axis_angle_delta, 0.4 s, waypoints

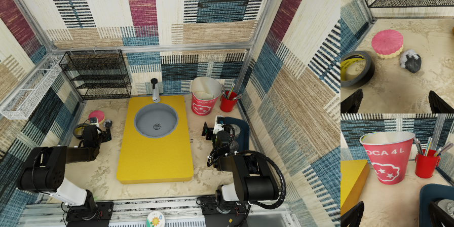R 363 -317 138, 98 -9 -17, -10 -99 -3, 91. L 395 338 75, 84 24 -50, 21 -97 -11, 92. Camera -147 -75 853, 64 -1 -77, -4 -100 -2

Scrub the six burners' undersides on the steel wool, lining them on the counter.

right position: -2.6 -4.2 -0.4; rotation: 0.20 0.96 -0.20 26.1; gripper: 8.1
left position: 4.9 -0.6 -1.3; rotation: -0.38 0.93 0.04 28.1; gripper: 8.3
